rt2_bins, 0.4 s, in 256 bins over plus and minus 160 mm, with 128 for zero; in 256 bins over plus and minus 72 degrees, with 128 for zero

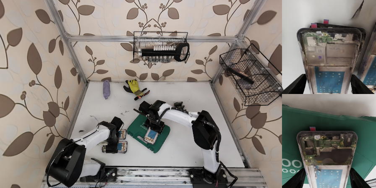R 245 -11 74, -2 -1 -100, -47 -88 2, 73. L 158 237 24, -1 1 -100, 100 1 -1, 73. Camera -135 62 899, 63 1 -77, 1 -100 -1

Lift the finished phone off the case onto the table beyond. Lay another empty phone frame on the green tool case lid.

0 118 58 136 129 128 139 78 137 103 182 128 127 103 79
